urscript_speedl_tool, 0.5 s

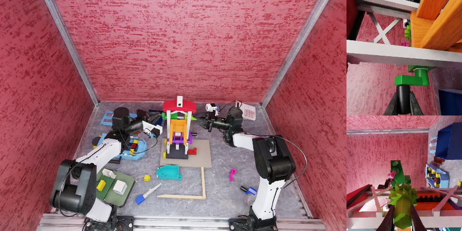R 114 672 551, -97 0 25, 0 100 -1, 21. L -72 636 538, 79 15 60, -1 97 -23, 17. Camera 898, 0 76 65, 100 -1 0

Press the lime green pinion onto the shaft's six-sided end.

speedl(in_tool([-0.005, 0.000, 0.006, 0.00, 0.00, 0.00]), a=5) # right
rq_move(255) # right
speedl(in_tool([0.000, -0.001, 0.000, 0.00, 0.00, 0.00]), a=5) # left
rq_move(255) # left
